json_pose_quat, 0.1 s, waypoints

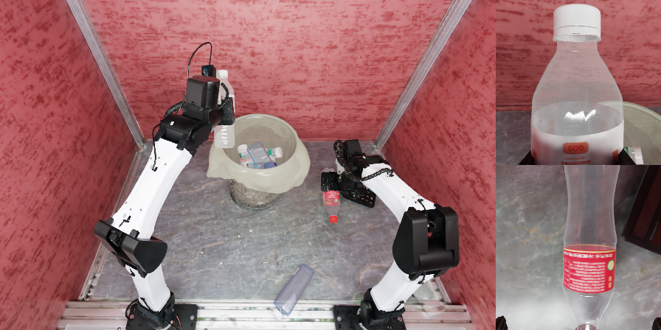R 390 -264 128, 33 -1 -95, -9 -100 -2, 89. L 472 132 430, 90 -16 -41, -12 -98 14, 49. Camera -112 55 880, 63 0 -78, 1 -100 0
{"right": {"position": [0.390, -0.264, 0.128], "rotation": [0.002, -0.985, 0.045, -0.165], "gripper": 0.089}, "left": {"position": [0.472, 0.132, 0.430], "rotation": [0.091, 0.838, -0.012, 0.537], "gripper": 0.049}}

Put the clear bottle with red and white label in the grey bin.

{"right": {"position": [0.387, -0.269, 0.113], "rotation": [-0.008, -0.990, 0.054, -0.133], "gripper": 0.090}, "left": {"position": [0.487, 0.089, 0.428], "rotation": [0.084, 0.817, 0.000, 0.570], "gripper": 0.007}}
